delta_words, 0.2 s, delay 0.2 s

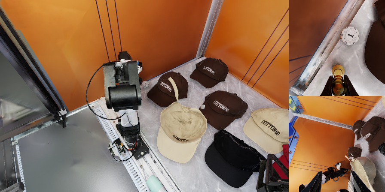R 330 435 134, 12 -4 99, 24 97 1, 45. L -54 639 607, 19 89 41, 91 0 -42, 19. Camera 700, 0 77 64, 100 0 0

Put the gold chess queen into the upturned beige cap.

R tipaway 0 open 1 L up 31 near 1 tipaway 0 close 7
